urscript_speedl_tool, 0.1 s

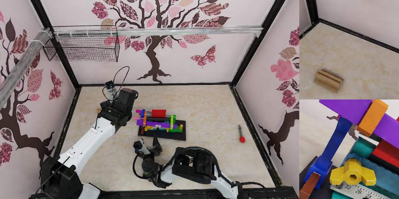R -9 811 400, -1 0 100, 86 -50 1, 75. L -175 621 515, -41 44 80, 88 -5 47, 83. Camera 894, 0 77 64, 100 0 0

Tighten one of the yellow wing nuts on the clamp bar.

speedl(in_tool([0.000, 0.000, 0.000, 0.00, 0.00, 0.03]), a=5) # right
rq_move(39) # right
speedl(in_tool([0.000, 0.000, 0.000, 0.00, 0.00, 0.00]), a=5) # left
rq_move(17) # left
